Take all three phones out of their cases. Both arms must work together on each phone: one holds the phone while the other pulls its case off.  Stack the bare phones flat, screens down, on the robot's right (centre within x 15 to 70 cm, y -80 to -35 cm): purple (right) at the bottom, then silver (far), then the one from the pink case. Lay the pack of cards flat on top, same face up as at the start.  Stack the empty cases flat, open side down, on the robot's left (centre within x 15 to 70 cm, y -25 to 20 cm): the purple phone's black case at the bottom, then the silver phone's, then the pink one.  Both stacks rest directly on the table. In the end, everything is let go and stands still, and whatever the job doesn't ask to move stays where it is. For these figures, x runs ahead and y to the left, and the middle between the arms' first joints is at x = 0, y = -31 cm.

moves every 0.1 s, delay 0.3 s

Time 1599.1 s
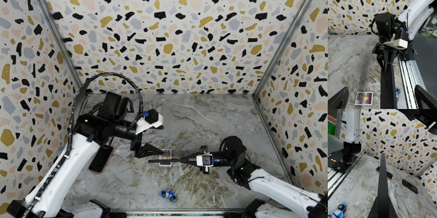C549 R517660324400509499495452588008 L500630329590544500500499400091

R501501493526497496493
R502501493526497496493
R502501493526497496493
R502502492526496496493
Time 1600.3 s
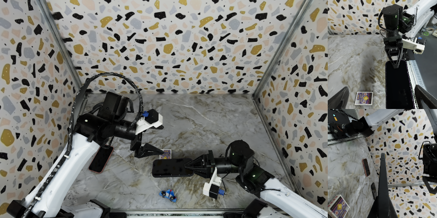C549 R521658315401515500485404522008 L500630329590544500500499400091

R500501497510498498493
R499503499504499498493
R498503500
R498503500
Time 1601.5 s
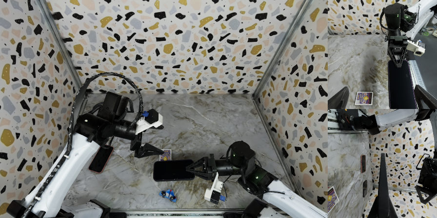C549 R521658314402519499481402501008 L500630329590544500500499400091

L500512492
L500524483
L500535475
L501536472
L502522483
L503519488
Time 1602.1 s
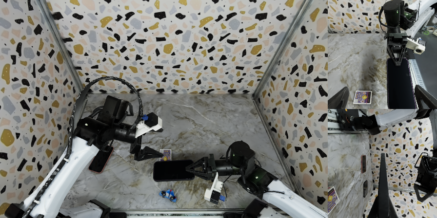C549 R521659314402519499481402501008 L500634327589545500501498400091

L504519490
L503524487
L502517490
L502514494
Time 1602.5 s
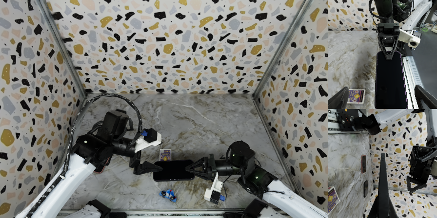C549 R521658314402519499481402502008 L499642320589545500500499400091

L503514496
L502516495
L502514495
L502511496
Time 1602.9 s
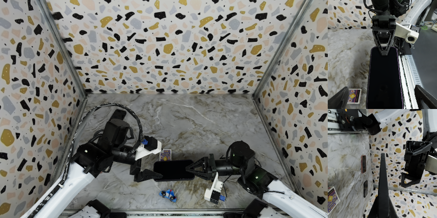C549 R521658314402519499481402502008 L499647316589545500500499400091

L502511497
L502512498
L501514499
L501512499
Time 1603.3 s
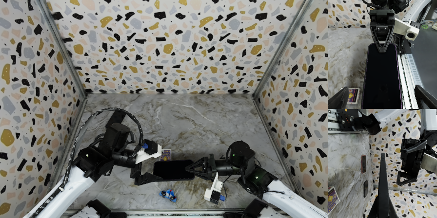C549 R521658314402519499481402502008 L500650315589545500501499400091

L501509499
L501506499
L501505498
L501506498
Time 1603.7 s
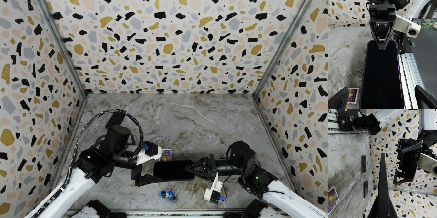C549 R521658314402519499481402502008 L500653315589545500501499400091

L501504498
L501502499
hold
hold
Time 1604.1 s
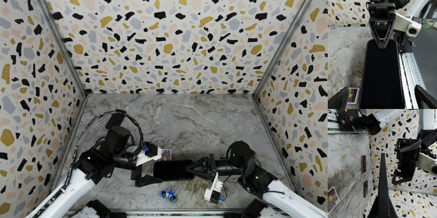C549 R521658314402519499481402502008 L500654315589545500501499400091

hold
L500503500
L500506500
L501508500
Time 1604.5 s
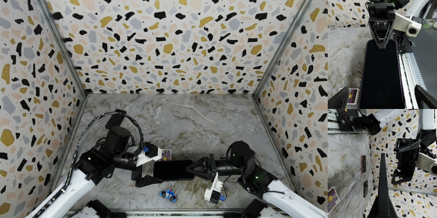C549 R521658314402519499481402502008 L500654315590544500501500400091

L501508501
L501507501
L501506502
L500506502
L501506502
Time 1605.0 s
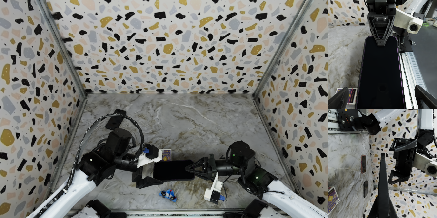C549 R521658314402519499481402502008 L500657315589545500501499400091

L500504501
hold
hold
hold
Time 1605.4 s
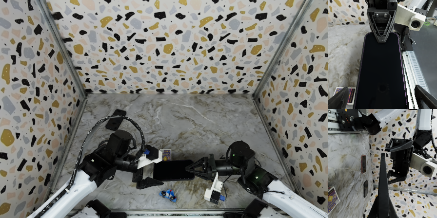C549 R521658314402519499481402502008 L500659315589545500501499400091

hold
hold
L500501501
L500503501
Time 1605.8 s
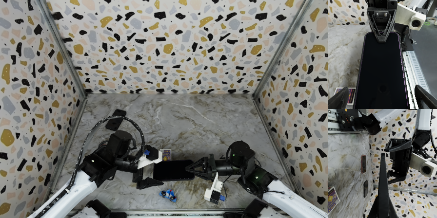C549 R521658314402519499481402502008 L500659315590545500501499400091

L500503501
L500502501
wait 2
L500501500
L501502500
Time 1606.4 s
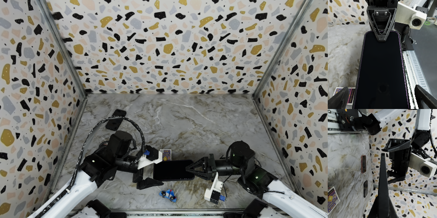C549 R521658314402519499481402502008 L500660315590545500501499400091

hold
hold
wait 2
L500501500500500500495
L500501500500500500495
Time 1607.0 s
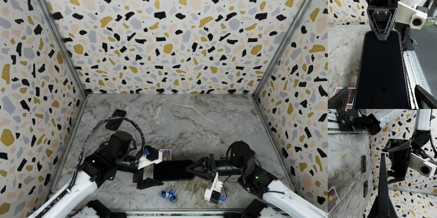C549 R521658314402519499481402502008 L500660315590544500501499400091

L500500500500500500495
L500500500500500500495
L500500500500500500495
L500500500500500500495
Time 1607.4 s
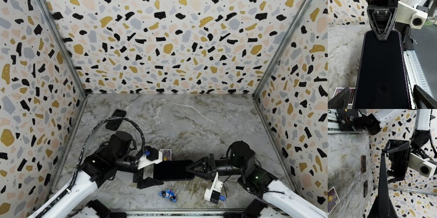C549 R521658314402519499481402502008 L500660315590544500501499400087

L500500500500500500495
L500500500500500500495
L500500500500500500495
L500500500500500500495
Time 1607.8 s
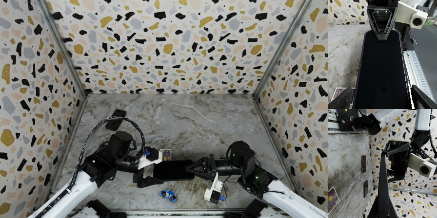C549 R521658314402519499481402502008 L500660315590544500501499400081

L500500500500500500495
L500499500500500500495
L500500500500500500495
L500500500500500500495
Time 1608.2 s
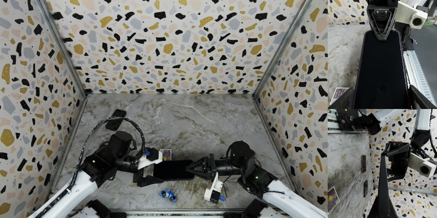C549 R521658314402519500481402502008 L500660315590544500501499400075

L500499500500500500508
hold
hold
hold
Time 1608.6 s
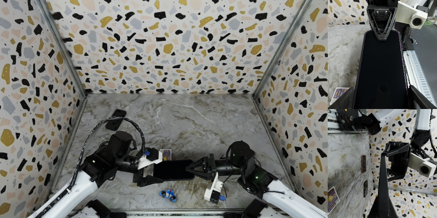C549 R521658314402519500481402502008 L500660315590544500501499400074

L500499500500500500490
hold
hold
hold
hold
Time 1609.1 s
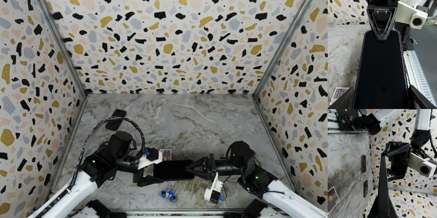C549 R521658314402519500481402502008 L500660315590544500501499400074

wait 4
R501500500 L499500500
R502500500 L497500500
R502500500 L498500500
R502500499 L498500500
R502500498 L498500500
R502500498 L498500500
R502500498 L498500500
R502500498 L498500500
R502500498 L498500499
R502500498 L498500499
R502500498 L498500500
R502500498 L498500499
R502500498 L498500499
R502500498 L498500499
R502500498 L498500499
R502500498 L498500499
R502500498 L498500499
R502500498 L497501499
R503500498 L495501499
R504500498 L495501499
R504500498 L496501499
R504501498 L496502499
R504501498 L496502499
R504501497 L496502499
R504501498 L496503499
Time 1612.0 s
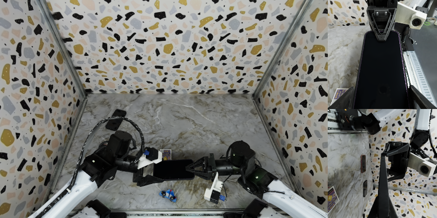C549 R521658314402519500481402501008 L500660315590544500500500400074

R504501497 L496503498
R504501497 L496503498
R504501497 L496503498
R504501497 L496503498
R504501497 L496503498
R504501497 L496503498
R504501497 L496503498
R504501497 L496503498
R504502497 L495503498
R504501497 L494503498
R505501497 L493504498
R506501498 L493504498
R506502497 L493505498
R506503497 L493505497498499503490
R506503496 L493506497498499503490
R506503496 L493507497497499503490
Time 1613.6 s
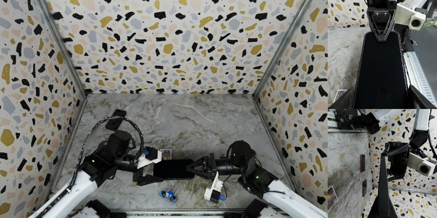C549 R521657314402518500482402500008 L500659316591542500499501400074

R506504496 L493507497497499503490
R505504496 L493507497497499503490
R505504496 L493507497497499504490
R505504497498498499493 L493507497497499504490
R505504497498498499493 L493507497497499504490
R505504496498498499493 L493507497497499504490
R505504496497498499493 L493507497497499504490
R505504496497498499493 L493508496497499504490
R505504496497498499493 L492508496497498504490
R505504496497498499493 L492508496497498504490
R506504496497498499493 L491508496497498504490
R506504496497498499493 L490508496497499504490
R507504496497498499493 L490508496497499504490
R507504496497498499493 L490508496497498504490
R507505496497498498493 L490508496497498504490
R507505495497498498493 L490509496496498504490
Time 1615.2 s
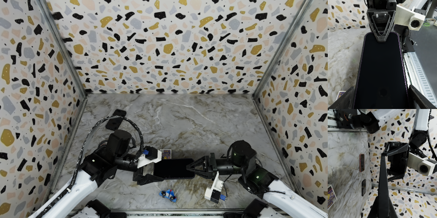C549 R522657314402518500482402499008 L501659316591541500499503400074

R507505495497498498493 L490509496496498504490
R507506495496498498493 L490510496496498504490
R507506495496498498493 L490510496496498505490
R507506495496498498493 L490510496496498505490
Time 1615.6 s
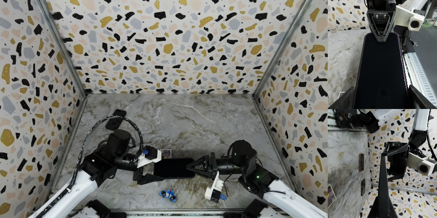C549 R522657315402518501482402499008 L501658316591541500499503400074

R507506495496498498493 L490510496496498505490
R506507495496498498493 L490510495496498505490
R506506495496498498493 L490511495496498505490
R507507495496498498493 L490511495495498505490
R507507495496498498493 L490511495496498505490
R506507495496498498493 L490511495496498505490
R506507495496498498493 L490511495495498505490
R507506495496498498493 L489511495495498505490
R508506495496498498493 L487511495495498505490
R508506495496498498493 L488511495495498505490
R509507495496498498493 L488512495495498505490
R509507495495498498493 L488513495495498506490
R509507494495498498493 L488513495495497506490
R508508494495498498493 L487513495495497506490
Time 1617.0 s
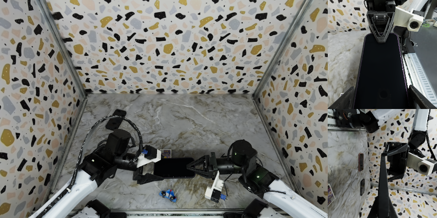C549 R522656315402517501483402498008 L501657316592540500498504400074

R508508494495499498493 L487514495494497506490
R508508494495499498493 L487514495494497506490
R508509495495499498493 L487514495494497507490
R508509495495499498493 L487515495494497507490
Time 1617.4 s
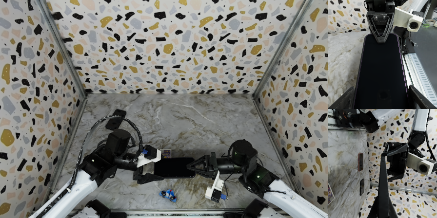C549 R522656315401517500483402497008 L501657316592539500498505400074

R508509495495499497493 L487515495494497507490
R508509495495499497493 L487515495494497507490
R508509495495499498493 L487515495494497507490
R508509495494499497493 L487515495494497507490
R508509495494499497493 L487515495494497507490
R508509495494499497493 L487515495494497507490
R500500500500500500493 L500500500500500500490
hold
R496501500
R496501500
R496501501 L499501500499500501519
R497501502 L499501500499500501519
R497501502 L500501500499500500514
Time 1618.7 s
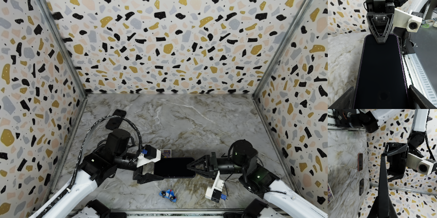C549 R522656315401517500483401497008 L501657316592538500497506400074

R497501502 L502499500
R498501503 L502498500
R498501503 L502498500
R499501504 L502498500
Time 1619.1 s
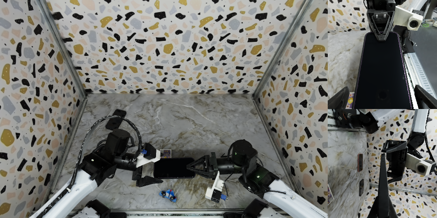C549 R522656314401517500483401497008 L500658316592539500498504400091

R499501504 L502498500
R500501504 L501498501
R500501503
hold
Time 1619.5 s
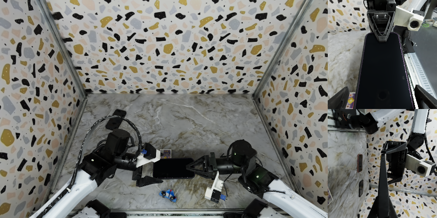C549 R521656314401517499484401496008 L500658316592539500498504400091

hold
hold
hold
hold
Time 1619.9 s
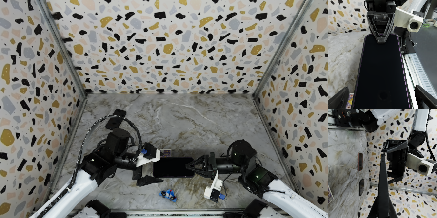C549 R521656315401517501483401497008 L500657317592539500498505400091

L500493499
L500485499
L500478500
L499476499
L498486498
L498496496497500502500
L498503496497500503500
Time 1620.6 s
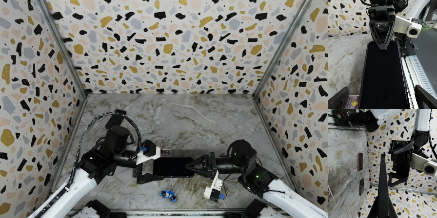C549 R521656315401517501483401497008 L501652317593537501498507400091

L498503497497500503500
L498503498498499502500
L499501498
L499501499
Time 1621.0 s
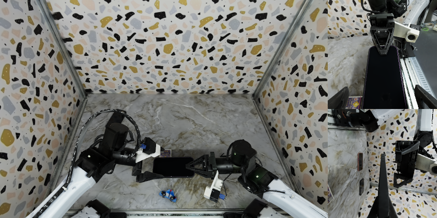C549 R521656315401517501483401497008 L501649317593537500498507400091

hold
hold
hold
hold
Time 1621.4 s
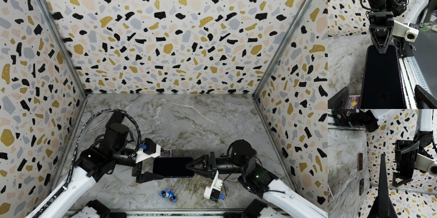C549 R521656315401517501483401497008 L501650317592538499497505400091

hold
R500503499
R500505499
R500505500
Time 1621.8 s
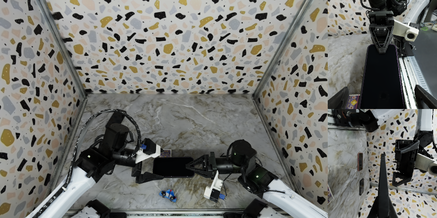C549 R521656315401517501483401497008 L500650317592539500498505400091

R500506500
R501507499
R501507499
R501507499
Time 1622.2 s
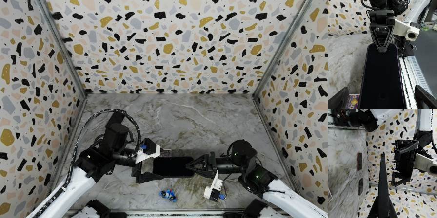C549 R521655315401516501484401496008 L500650317592539500498505400091

R501507499
R501506499
R500504499
R500501499
hold
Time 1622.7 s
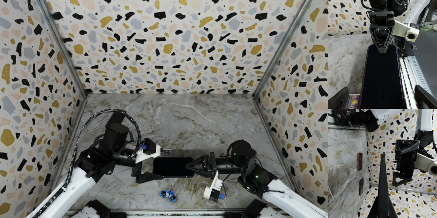C549 R521656315401517501483401497008 L500650317592539500498505400091

hold
R500511510
R500521520499499499493
R500530529
R500530532499499498493
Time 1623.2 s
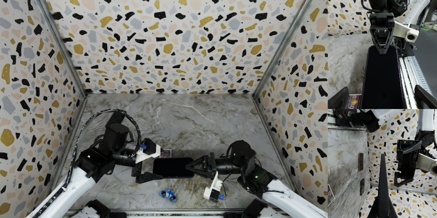C549 R521657315401517501483401497008 L500650317592539500498505400091

R500517518
R499509514504497502493
R499508513504496502493
R500514517502497501493
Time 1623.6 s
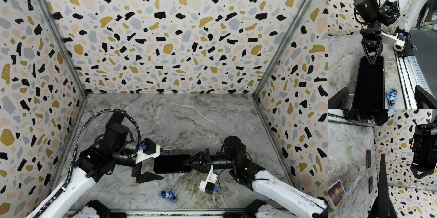C549 R521668325402521502479402504008 L500650317592539500498505400091

R501511512
R500505509502497501493
R500502507502497502493
R500505508
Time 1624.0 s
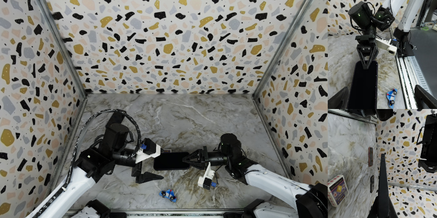C549 R521673330402521501479402503008 L500650317592539500498505400091

R500504509
R500502507
R500502507
R500502507
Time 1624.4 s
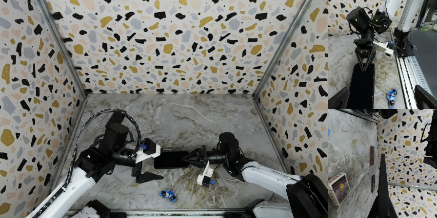C549 R521676332402521500479402502008 L500650317592539500498505400091

R500502507500498500493
R500500506
R500497504
R499495503
